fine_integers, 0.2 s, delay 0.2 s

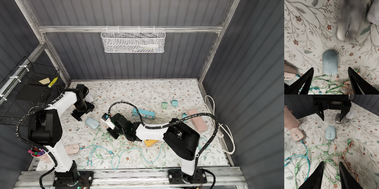R 251 126 109, 39 69 -61, 87 -50 -1, 38. L 357 305 79, 5 7 -100, 80 -60 0, 84. Camera -124 -63 885, 63 -1 -78, -2 -100 0
25079,12624,10913,-21516,-12365,-10501,3794,35693,30476,7902,-27686,-13840,-1225,8429

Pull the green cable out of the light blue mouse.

24131,12405,12317,-21272,-12244,-10823,3760,33989,28988,9228,-27896,-14191,-617,8434
